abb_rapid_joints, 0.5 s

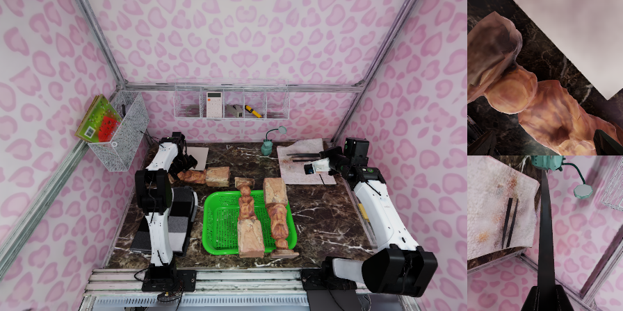R joints -6 75 71 -31 -10 -112, 396 -313 276, 82 9 -57, 52 32 79, 15. L joints 1 127 111 -67 3 -41, 463 297 72, 11 -6 -99, 65 -75 12, 89. Camera -119 52 889, 65 0 -76, -1 -100 -1
T_ROB_R: MoveAbsJ [-5.7,74.5,70.9,-31.5,-9.8,-111.8], vmax, fine, tool0;
T_ROB_R: g_MoveTo 14.7;
T_ROB_L: MoveAbsJ [0.8,127.4,111.4,-66.9,3.3,-40.6], vmax, fine, tool0;
T_ROB_L: g_MoveTo 89.2;

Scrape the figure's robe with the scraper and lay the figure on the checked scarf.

T_ROB_R: g_MoveTo 0.0;
T_ROB_L: MoveAbsJ [6.0,125.9,108.8,-63.0,8.0,-80.5], vmax, fine, tool0;
T_ROB_L: g_MoveTo 89.6;
